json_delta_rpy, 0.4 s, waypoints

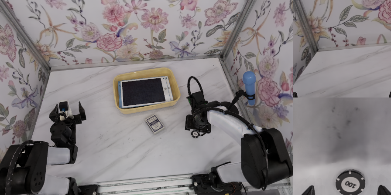R 242 -263 44, 14 -6 -99, -26 -96 2, 63. L 365 329 148, 98 17 -4, 16 -97 -18, 94. Camera -84 -14 847, 55 -3 -84, -8 -100 -2

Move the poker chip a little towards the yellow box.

{"right": {"position": {"x": -10.5, "y": -1.8, "z": 5.8}, "rotation": {"roll": 2.0, "pitch": 5.1, "yaw": 0.0}, "grip": 0.68}, "left": {"position": {"x": 0.0, "y": 0.0, "z": 0.1}}}
